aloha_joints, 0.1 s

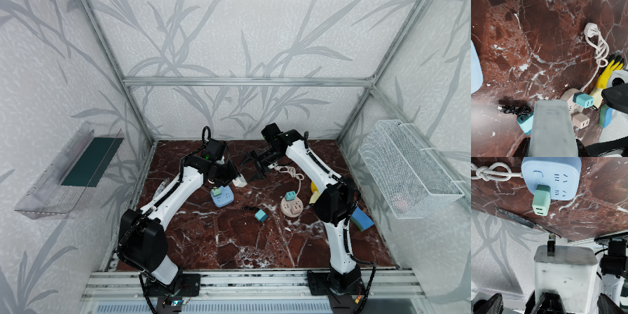R joints 27 129 129 -75 -49 96, 370 27 205, -18 75 -64, -90 -39 -19, 73. L joints -25 94 82 -44 21 -56, 351 70 196, 30 -54 -79, 31 -73 62, 30. Camera -80 77 864, 63 -1 -78, -1 -100 1
[-0.434, 1.639, 1.437, -0.775, 0.374, -0.980, 0.32, 0.475, 2.248, 2.252, -1.302, -0.861, 1.673, 0.78]

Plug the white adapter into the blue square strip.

[-0.434, 1.639, 1.437, -0.775, 0.374, -0.977, 0.17, 0.401, 2.255, 2.313, -1.456, -0.875, 1.596, 0.79]
